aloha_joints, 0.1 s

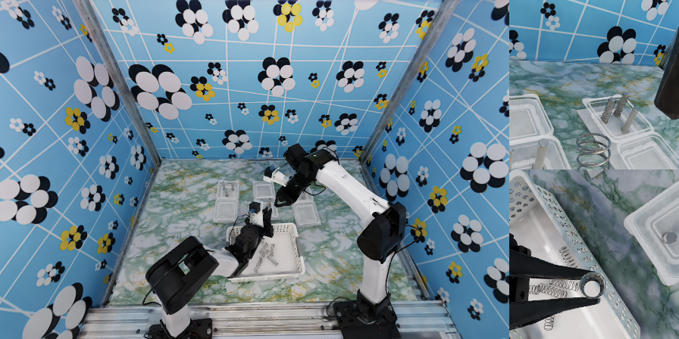R joints 27 113 112 -77 -24 -22, 345 -58 208, -1 45 -89, 77 -57 -29, 35. L joints -50 104 36 62 -17 -18, 339 -18 155, 84 -54 -11, -49 -82 28, 15. Camera -74 84 878, 66 -7 -75, -10 -99 1
[-0.869, 1.808, 0.634, 1.074, -0.298, -0.315, 0.16, 0.466, 1.967, 1.957, -1.341, -0.421, -0.379, 0.37]

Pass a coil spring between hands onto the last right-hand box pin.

[-0.869, 1.807, 0.635, 1.078, -0.297, -0.316, 0.00, 0.466, 1.971, 1.956, -1.350, -0.427, -0.386, 0.38]
